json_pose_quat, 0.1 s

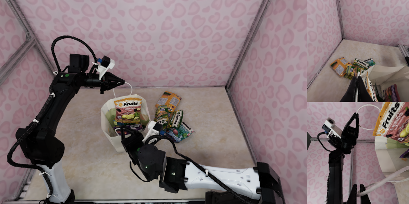R 205 45 349, 82 57 -3, 1 -6 -100, 6. L 441 79 357, 18 -94 -28, -98 -20 5, 4. Camera -116 -66 880, 64 1 -77, -1 -100 -1
{"right": {"position": [0.205, 0.045, 0.349], "rotation": [0.609, -0.644, 0.316, -0.339], "gripper": 0.006}, "left": {"position": [0.441, 0.079, 0.357], "rotation": [0.394, 0.628, -0.495, 0.454], "gripper": 0.004}}

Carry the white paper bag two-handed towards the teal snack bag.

{"right": {"position": [0.192, 0.029, 0.369], "rotation": [0.632, -0.615, 0.326, -0.342], "gripper": 0.004}, "left": {"position": [0.426, 0.047, 0.364], "rotation": [0.431, 0.574, -0.535, 0.446], "gripper": 0.001}}
